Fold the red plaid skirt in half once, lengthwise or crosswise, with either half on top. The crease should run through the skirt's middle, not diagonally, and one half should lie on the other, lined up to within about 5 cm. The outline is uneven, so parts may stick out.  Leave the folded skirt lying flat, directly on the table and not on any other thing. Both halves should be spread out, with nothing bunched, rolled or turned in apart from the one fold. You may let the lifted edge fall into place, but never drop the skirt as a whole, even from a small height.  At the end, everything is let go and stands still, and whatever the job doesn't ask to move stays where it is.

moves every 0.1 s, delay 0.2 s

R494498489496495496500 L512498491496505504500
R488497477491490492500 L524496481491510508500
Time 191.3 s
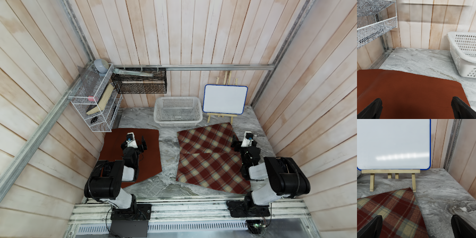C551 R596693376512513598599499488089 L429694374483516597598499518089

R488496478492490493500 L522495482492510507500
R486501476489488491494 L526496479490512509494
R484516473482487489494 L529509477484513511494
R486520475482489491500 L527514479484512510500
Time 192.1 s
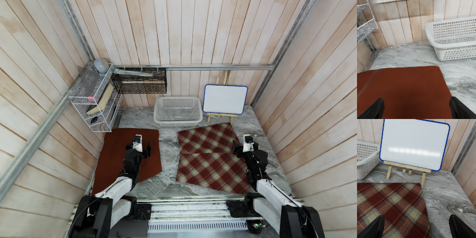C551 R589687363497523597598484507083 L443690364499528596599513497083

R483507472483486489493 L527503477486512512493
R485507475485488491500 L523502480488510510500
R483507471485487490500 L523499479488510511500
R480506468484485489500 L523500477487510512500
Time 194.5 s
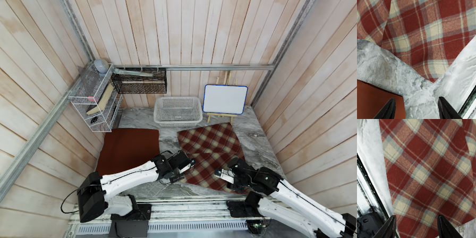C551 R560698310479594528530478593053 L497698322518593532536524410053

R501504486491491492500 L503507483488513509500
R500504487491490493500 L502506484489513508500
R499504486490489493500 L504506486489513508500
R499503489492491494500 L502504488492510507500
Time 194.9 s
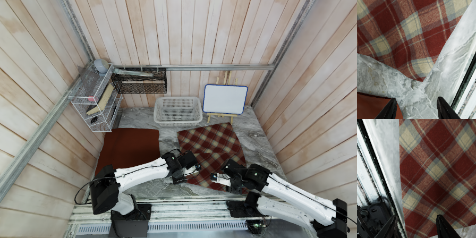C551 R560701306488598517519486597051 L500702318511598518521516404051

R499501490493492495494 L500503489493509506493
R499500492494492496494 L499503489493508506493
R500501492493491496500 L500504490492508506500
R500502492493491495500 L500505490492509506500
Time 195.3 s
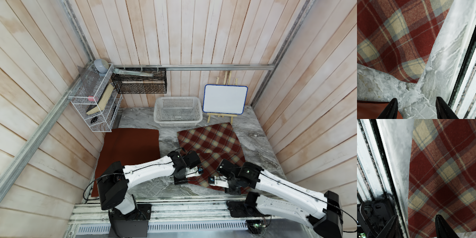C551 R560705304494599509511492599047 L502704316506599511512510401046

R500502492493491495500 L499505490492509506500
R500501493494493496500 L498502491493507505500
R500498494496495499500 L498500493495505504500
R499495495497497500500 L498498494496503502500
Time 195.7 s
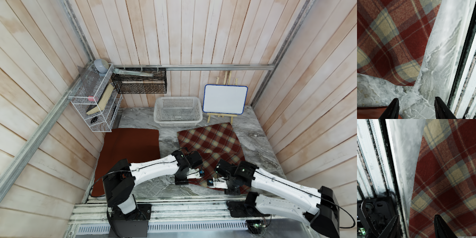C551 R560707302499600503504497600045 L502707314502600505504505400044

R500494496498497500500 L498497495497502502500
R500494496 L498497495497501502500
R500494496 L498497495497501502500
R501495496 L499497496
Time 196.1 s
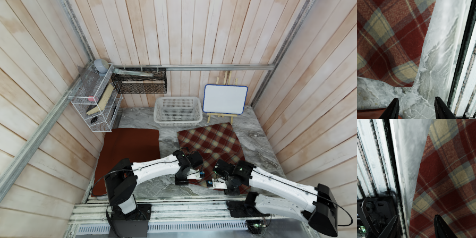C551 R560707302500600501502499600045 L502707314501600503502503400044

R502498496 L498499497
R503499497 L499500498
R502500498
hold
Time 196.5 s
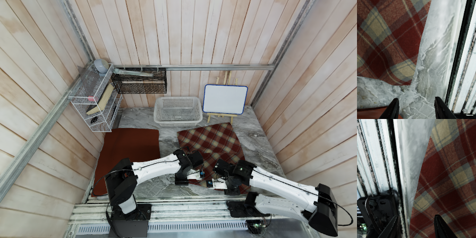C551 R559706301500600500500500600045 L502707313500600501501501400044

hold
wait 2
R501514502500504501500 L500514503501503500500
R502527504500507501500 L499527506501506500500
R503528503500507500500 L498528505501506500500
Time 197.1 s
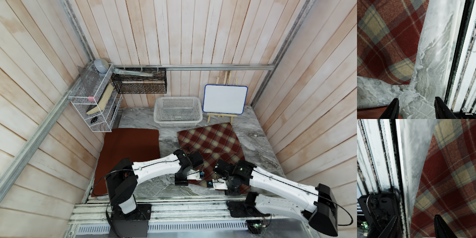C551 R560706301500600499500501600045 L502707313499600500501500400044

R503530503500507500500 L497531505501506500500
R499528504501508501500 L499527506501506499500
R501529504501508501500 L499526506501505498500
R501526503501508501500 L499524506501504499500
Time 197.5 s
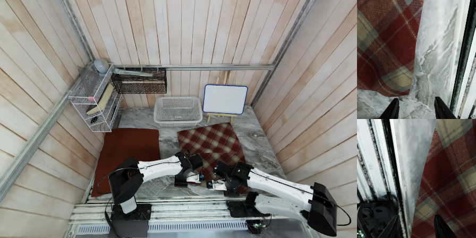C551 R561713301501600499503501600045 L502714313499600500494500400044

R500518504501507501500 L498517505
R499515503501505501500 L498514505
R500515502501504500500 L497514504
R502516500500504500500 L495515503
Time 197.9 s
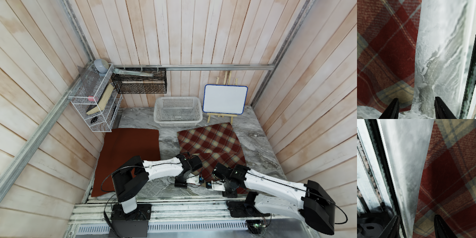C551 R560719302500600499507501600045 L502720313500600500489500401044

R504516500500503499500 L494516502
R503515500500503499500 L494515502
R503516500 L495514503
R504514500500503499500 L495512503
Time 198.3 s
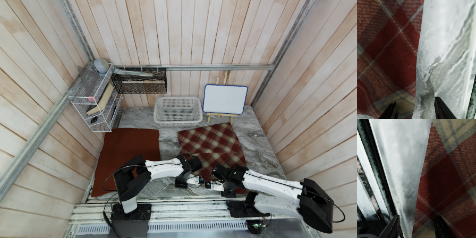C551 R560722302499600500508500600045 L503723313500600500488500401044

R504511500500503500495 L495510503500499500495
R504508500500503500495 L494508502500499500495
R504507499500503499495 L494508501500499501495
R505507498499502499495 L493507500500499501495
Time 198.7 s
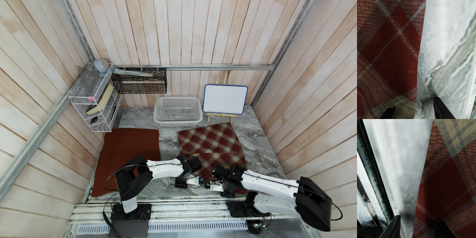C551 R560724302499600500509500600042 L503724314500600501488501401041

R505507498499502499495 L493507500500499501495
R505506497499502499495 L493506500499499501495
R505505496499502498495 L494505499499499502495
R505504496498501498495 L494503498499499502495
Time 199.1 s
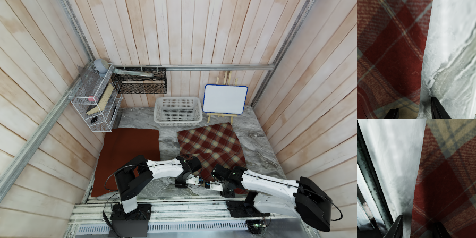C551 R559725303498600501510499600035 L503725314502600502488502401035

R505503495498501498495 L494503498499499502495
R505503495497500498495 L493504497499499502495
R505503494497500498495 L493503496498499502495
R505502493497500498495 L493503495498500503495
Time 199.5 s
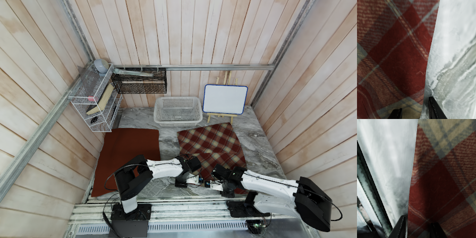C551 R559725304498600502511498599029 L503725315502600502489503401028

R505502493497500498495 L494504495498500503495
R505502493497500498495 L494503495498500503495
R505502493496500498495 L494503495498500503495
R505502493497500498495 L494503495498500503495
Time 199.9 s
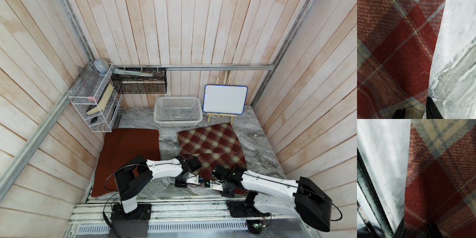C551 R559725304498600503511497599022 L503725315503600503489503401022

R505502494497499498495 L494504495498500503495
R505502494497499498495 L494503495498500503495
R505502495498499498495 L494503495498500503495
R505502495498499498495 L494503495498500503495
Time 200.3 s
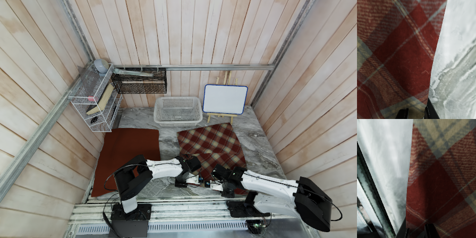C551 R559725303498600502512499599017 L503725316503600503489503401015

R505502496498499498495 L494503495498500503495
R505502497499499497495 L494503495498500503495
R505502497499499497495 L494503495498500503495
R505501498500499497495 L494503495498499503495
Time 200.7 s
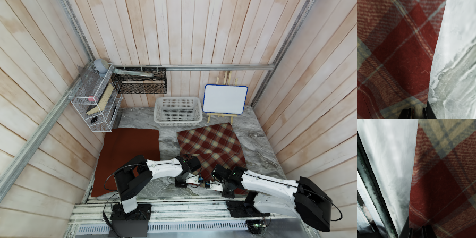C551 R559725303497600500512500599011 L503725315503600503489503401011

R505501499500499498495 L494503496498499503508
R505501499500498498495 L494503496498499503500
R506502499500498497508 L494503496498499503500
R505502498500497497500 L494503496498498503500
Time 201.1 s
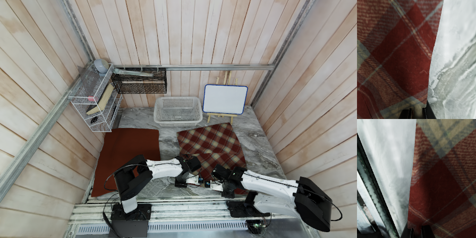C551 R559725303497600500513500599009 L503725315503600503487503401010

R505502498499497497500 L494503496498498503500
R506501499500497497500 L494503496498498503500
R505501499500497498500 L494503496498498503500
R505501499500497498500 L494503496498498503500
R505502498500497497500 L494503496498498503500
R505502498500497497500 L494503496498498503500
R505502498500497497500 L494503496498498503500
R506501499500497497500 L494503496498498503500
R506501499500497497500 L494503496498498503500
R506501499500497497500 L494503496498498503500
R506502498500497497500 L494503496498498503500
R506479503499496493500 L495490499497497498500
R506457508498495489500 L495477502497497494500
R506438518498493486500 L496464507496495491500
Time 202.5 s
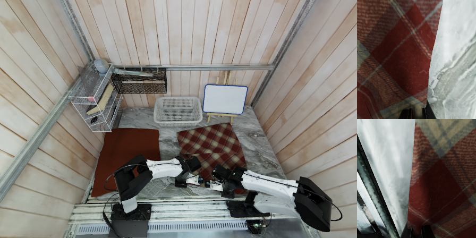C551 R559725303497600500514500599009 L503725315503600502487503401010

R508430526499492486500 L497452513498493490500
R512429527503491489500 L502441517500493490500
R515429525506490492500 L506432518502494490500
R515432517512491498500 L506431515503495492500
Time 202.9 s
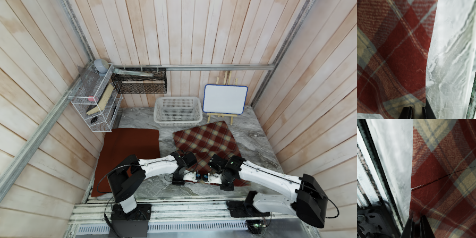C551 R557709309504600498511502599009 L500719316508600496493497400010

R512435512516493503500 L504433512503496494500
R510433509520493508500 L503432509504496495500
R507429510522493510500 L501429508504496496500
R505427518521493506500 L499426514504495496500
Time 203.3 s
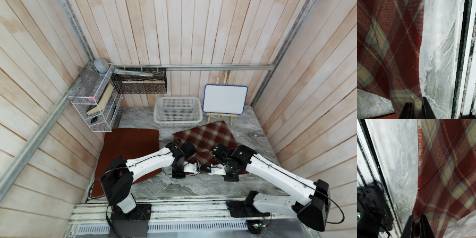C551 R559691315504600509507491599009 L502702319514599495497495400010

R504427525519493503500 L497424520505494496500
R503447521513494500500 L495445517504495497500
R503468514509496500500 L495469510503497499500
R502483507507496500500 L496488503
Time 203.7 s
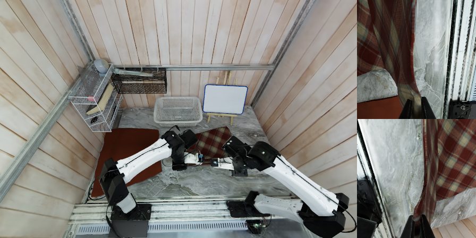C551 R560671319496597525504475597009 L503682323518598497501497400010

R501485506506497501500 L498491503
R501485506506498501500 L498489505504499499500
R501485506506499501500 L498489506505499499500
R500487506506499502500 L498489506505500499500
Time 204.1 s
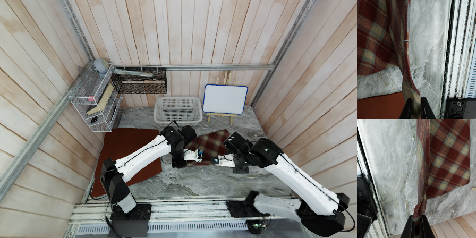C551 R560669320496596527501473596009 L503680323518598495502495400010

R500490505505500501500 L498491505504499500500
R500493503504500501500 L498494504504499500500
R500495502503500501500 L498496503
R501497502 L498498502
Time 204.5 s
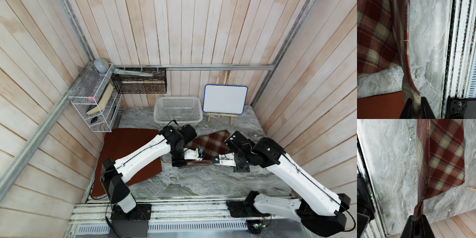C551 R560666321496595530500470596009 L503678324518598497502496400010

R501498501 L498498501
hold
hold
hold
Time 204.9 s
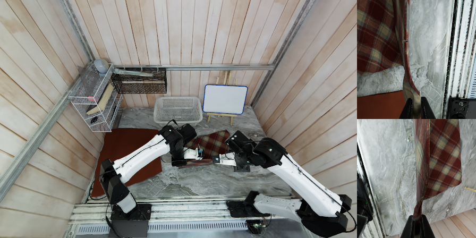C551 R560665322494595531500469595009 L503677325519598499503498400010

hold
hold
R502495514501501498500 L499497510
R503490528502502496500 L499492522500501500500
R503487541503503495500 L498489532
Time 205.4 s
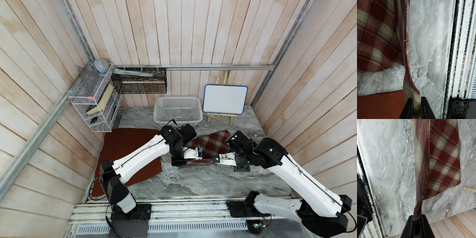C551 R560665322494595532500468595009 L503676325519598500503499400010

R502494531501501495500 L498496524498502501500
R503502532500500494500 L497504522497504502500
R505506535499500493500 L498508523497505503500
R506507545499501493500 L498508531497504503500
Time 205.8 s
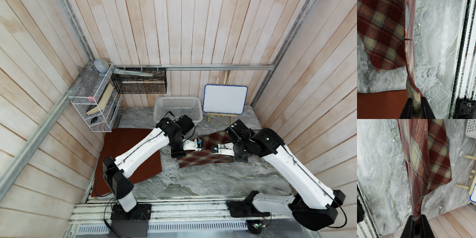C551 R560661332496594535502466594009 L503672334521598504506502400010

R505508534499501494500 L497509522496504503500
R505511533497499493500 L496513520496503503500
R506514535496497492500 L495515520496501503500
R507518544494497491500 L496517528496500503500
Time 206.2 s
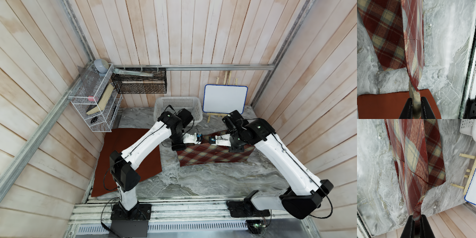C551 R560662343499594534502466594009 L503673344521598505505504400010

R508517533495498492500 L497516522495500503500
R509521531494497492500 L497519522496500503500
R509523531494497493500 L497520522496500502500
R509526539492497493500 L497522527496499502500
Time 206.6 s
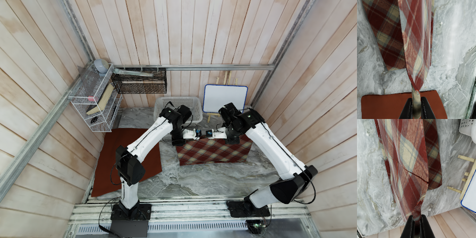C551 R559665354502595530498470595009 L502677352519598504507503400010

R510524531494498493500 L498520523497500502500
R511528529492498493500 L498523523497500502500
R512531527491498493500 L498526522496500503500
R512537534489498493500 L498530528497500503500
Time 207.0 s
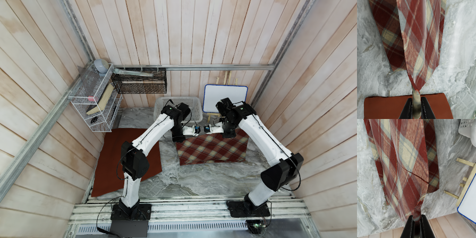C551 R559670364503596527494473596009 L502681360518598504509503400010

R512533526491499493500 L498527522497500503500
R511535524491498494500 L497528521497500503500
R512535523491498494500 L497529521498500502500
R512540530490499495500 L498533527
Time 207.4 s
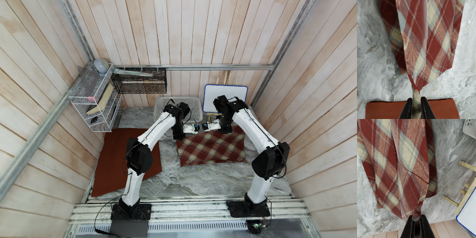C551 R559677373505598521491480598009 L502688367517599504511502401010

R511536523491500495500 L498529521
R511538521491500496500 L498531521499500502500
R512538521492499496500 L498531521
R512544526492499497500 L498535525500499502500
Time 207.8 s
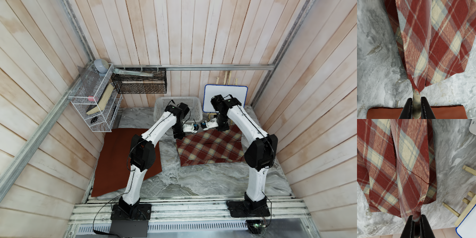C551 R559685381506599514488487598009 L502695373516599504513501401010

R512540520492499497500 L498531520
R511543519492499497500 L498534519499500503500
R511542518493499498500 L498531518
R511542519493499498500 L498532519500499502500
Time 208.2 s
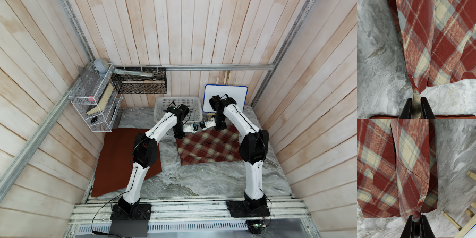C551 R559694387506599509486492599009 L502703378514599504514502401010

R511543516493499499500 L498532517
R511537509493500498500 L497525511
R512537504492501499500 L498523508498500502500
R512536502492502499500 L497523506497500503500
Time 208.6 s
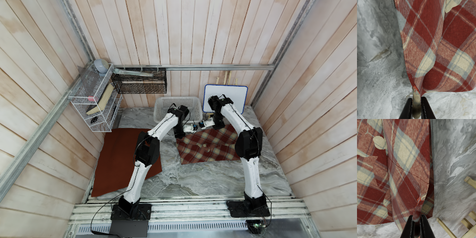C551 R559700393506599508483493598009 L502709383513599506516504401010

R511538501492502499500 L497524505497500503500
R511537500491502499500 L496524504497501503500
R510535499492501499500 L496522503497501503500
R510534499492501499500 L496522503497501503500
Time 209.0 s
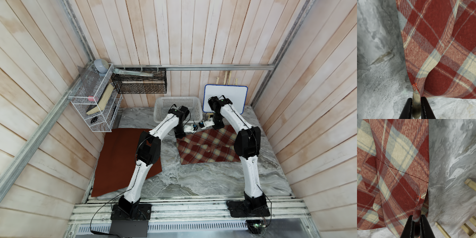C551 R559704396505600508483493598009 L502712385512599507517505402010

R510533498492501499500 L496523503496501503500
R510534498492501499500 L496523503496501503500
R510532498492501499500 L496521502496501502500
R510528497492501499500 L496518500496501502500
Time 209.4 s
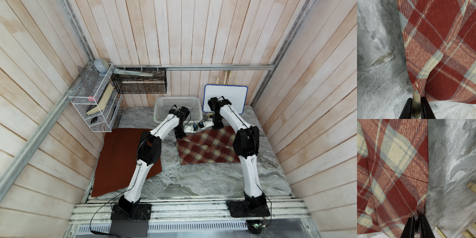C551 R559707397505600507483494598009 L502714386511599507517505402010

R509525496493501499500 L496516499496501502500
R509523495493501499500 L496516499496501502500
R510523495493501499500 L496516499496501502500
R510523495493501499500 L496516499497501501500
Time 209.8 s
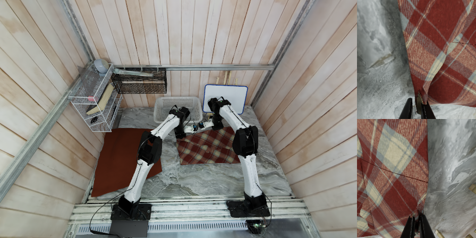C551 R559709397505600506483495598009 L503715386510599507517505402010

R509521495494500499500 L496514498497501501500
R508514495496500498500 L495510498497501501500
R507507495497500498500 L495507498
R506504496498500497500 L496505498
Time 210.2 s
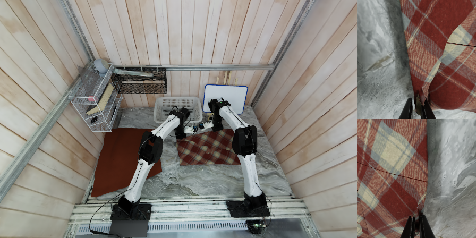C551 R560713397503600502484498599009 L503717387510599506516504401010

R506502497 L496502499
R506501497 L496501499
R506501498 L496501499
R505500499 L496501499
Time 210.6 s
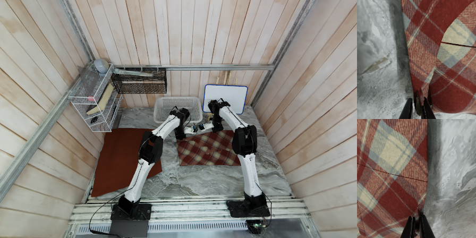C551 R560714396503600501484500599009 L503718386510599505516503401010

R505499499 L496500499
R505499499 L496500499
R505499499 L496500499
R505500499 L496500499
R505499499 L496500499
R504499499 L496500499
R504499499 L496500499
R504499500 L497500499
R504499500 L497500499
R504500500 L497500499
R504499500 L497500499
R504500500 L497500499
R504499500 L496500499
R504499500 L496500499
R503499500 L496500499
R504499500500500499522 L496500499500499501521
R504500500500500499522 L497500499500499501521
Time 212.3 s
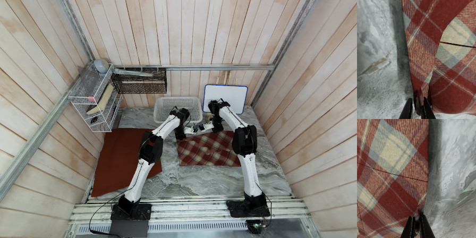C551 R560714396504600500484501599009 L503719386511599504515503401010

R496500501500501503512 L502499501501499499512
R475500502501499509500 L522495504504502494500
R464500501502498511500 L530495503505503492500
R466500502502498512500 L529495504504503492500
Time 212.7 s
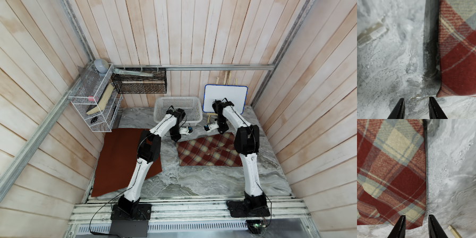C551 R572714396516599498486504599030 L493720386501600500519500402029

R476481499504507513518 L519475502505499492518
R488462495506515514518 L507455499506494494518
R500447485508521513525 L493441489506491496526
R508434475509523513516 L485426478507490497517
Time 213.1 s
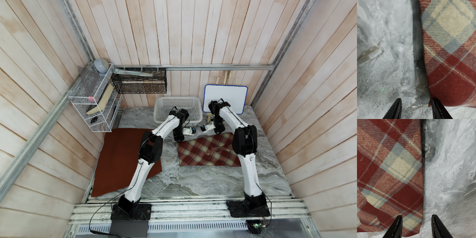C551 R564714395512599499485502599043 L499719385505600502516501401042

R514437470510522512522 L480429471507490497522
R514449472509520511514 L478441469506491499514
R511466474507516510508 L479460472504493500508
R504479485505511509500 L485477481503494501500
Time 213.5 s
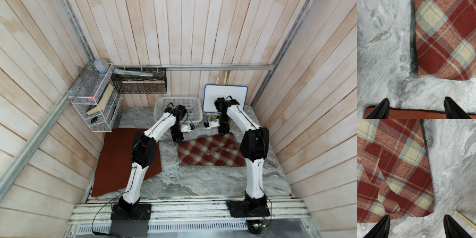C551 R568699387506600505504495600073 L495702379508599507524505403073

R503484488505509509512 L486483484502495501512
R502484490506508508511 L487483485503496501511
R503483488506508508506 L487480485504496500506
R502480491506507508500 L489477488505497500500
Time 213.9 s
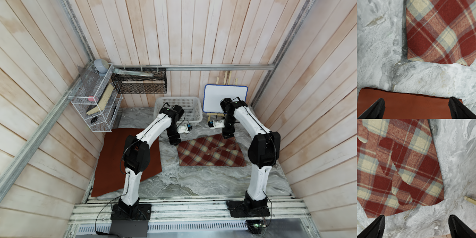C551 R572695381504600506514493599084 L491696371507600507529505404084

R501481494506506508500 L491478492506497499500
R501484494505505507500 L492482493505497500500
R500486494505504507500 L492486493504498500500
R499486494505504507500 L492486494504498500500
